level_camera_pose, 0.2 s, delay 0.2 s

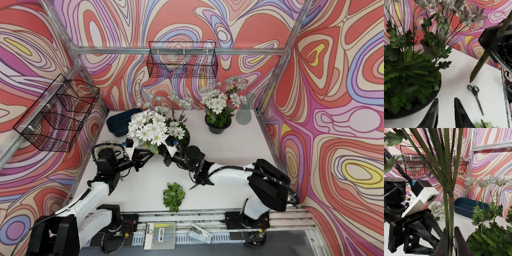R -144 587 389, -87 -7 49, 49 -1 87, 4. L -191 664 396, 86 10 51, 51 -25 -82, 22. Camera 857, 1 77 64, 100 -1 0
R464647347413493549549499587004 L452666349586510551551475418022

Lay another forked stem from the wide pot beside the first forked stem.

R464650348413497548548500587003 L452661342591486540540498408028
